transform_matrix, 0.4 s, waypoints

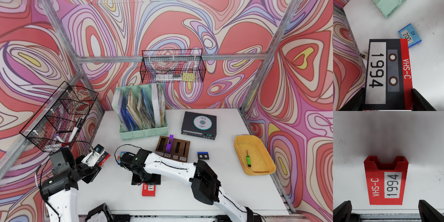R 162 126 76, 0 1 -100, 0 -100 -1, 89. L 196 368 204, 61 6 -79, -43 -81 -39, 59. Camera -89 3 843, 70 3 -71, 1 -100 -3
right matrix: 1.000 -0.003 -0.004 0.162 -0.003 -1.000 0.011 0.126 -0.004 -0.011 -1.000 0.076; gripper: 0.089
left matrix: 0.666 -0.432 0.608 0.196 -0.579 -0.814 0.056 0.368 0.471 -0.390 -0.792 0.204; gripper: 0.059

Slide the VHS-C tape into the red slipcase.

right matrix: 1.000 -0.012 -0.005 0.160 -0.012 -1.000 0.009 0.127 -0.005 -0.009 -1.000 0.022; gripper: 0.090
left matrix: 0.667 -0.432 0.607 0.196 -0.578 -0.814 0.056 0.368 0.470 -0.388 -0.793 0.204; gripper: 0.019
